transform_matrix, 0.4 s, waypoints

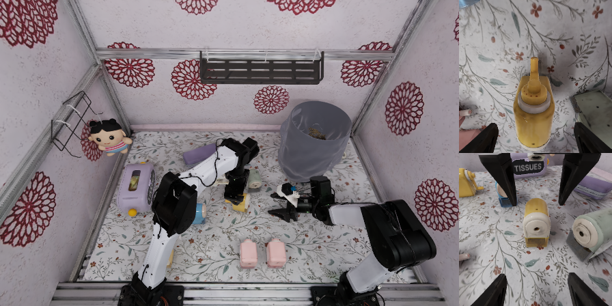R 295 -102 80, 23 89 -38, 97 -25 0, 65. L 332 28 96, -2 -8 -100, 97 -24 0, 78. Camera -131 59 879, 65 0 -76, 0 -100 0
right matrix: 0.096 0.968 0.233 0.295 0.371 -0.252 0.894 -0.102 0.924 0.001 -0.384 0.080; gripper: 0.065
left matrix: 0.236 0.972 -0.022 0.332 0.968 -0.237 -0.083 0.028 -0.086 -0.002 -0.996 0.096; gripper: 0.078

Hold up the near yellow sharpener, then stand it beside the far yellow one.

right matrix: 0.096 0.966 0.240 0.313 0.335 -0.259 0.906 -0.048 0.937 -0.006 -0.348 0.026; gripper: 0.066
left matrix: 0.241 0.970 -0.038 0.329 0.966 -0.244 -0.081 0.025 -0.088 -0.017 -0.996 0.052
